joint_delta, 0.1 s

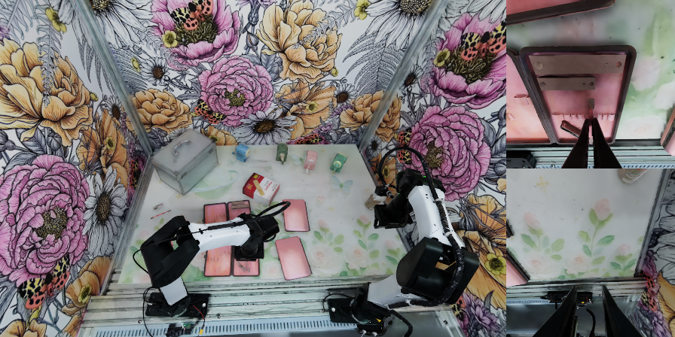R joints -20 88 78 -81 0 -21, 243 -394 154, 0 0 -100, 0 -100 0, 33. L joints -56 97 58 -51 0 -57, 159 72 27, 0 0 -100, 3 -100 0, 6. Camera -130 66 885, 64 0 -76, 3 -100 2

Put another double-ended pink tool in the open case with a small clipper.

R500500500500500500499 L500500500499500500496
